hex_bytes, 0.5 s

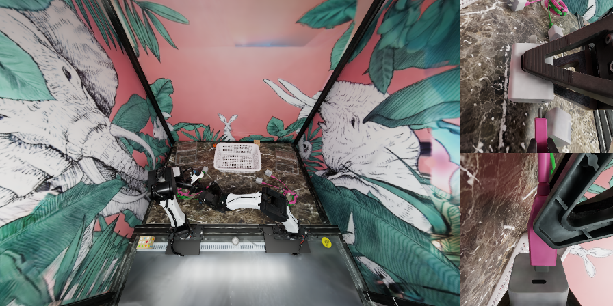R -86 794 376, -15 48 86, -44 -82 38, 34. L -154 806 356, 92 39 -5, 17 -51 -84, 8. Camera 900, 1 77 63, 100 -2 0

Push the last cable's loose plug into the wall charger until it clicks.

800806804800800800CEE8057FA7F58008017FDFFF
